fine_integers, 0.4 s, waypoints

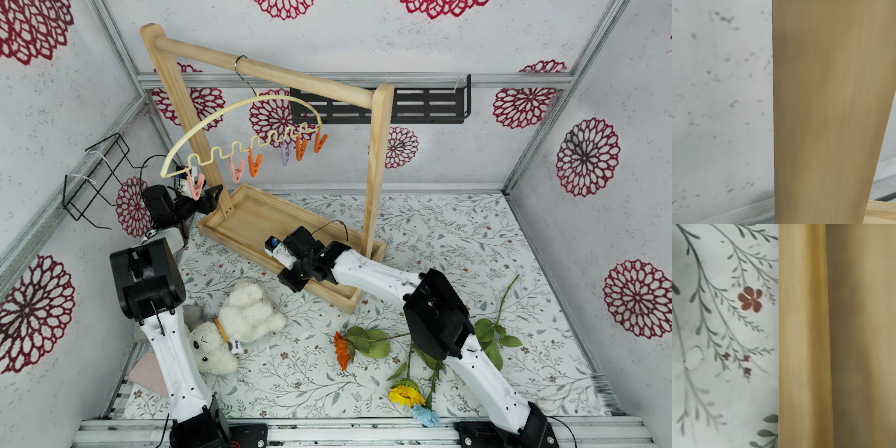R 387 187 47, 31 52 -80, 86 -52 0, 50. L 643 439 148, 92 -39 -11, -39 -92 1, 60. Camera -59 59 798, 64 -1 -77, -1 -100 0
38730,18702,4709,-23644,-13302,-7924,4987,64304,43913,14775,21132,-4212,18957,6014

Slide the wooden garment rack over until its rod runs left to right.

38861,18280,4136,-23652,-13339,-7959,4965,64085,43290,14305,21071,-4550,18441,5970
